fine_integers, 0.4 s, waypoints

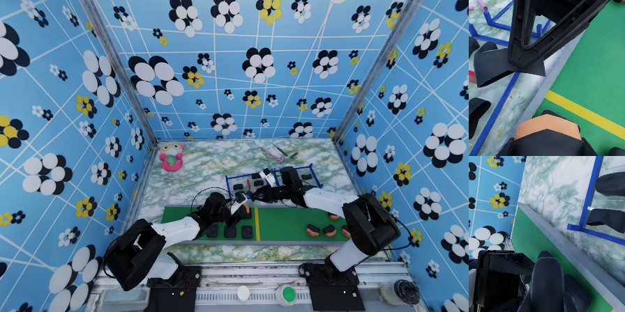R 286 -23 120, 9 89 -44, 28 -45 -85, 24. L 236 34 89, 38 -76 -53, -88 -46 4, 52. Camera -112 64 893, 63 0 -77, -1 -100 -1
28571,-2349,11999,-20285,-2368,-2699,2360,23641,3371,8943,20323,-11987,10996,5235

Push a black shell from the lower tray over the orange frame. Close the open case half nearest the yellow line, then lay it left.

27714,-2024,14169,-19729,-1670,-3197,1114,25137,3889,11008,20323,-10663,12716,3814
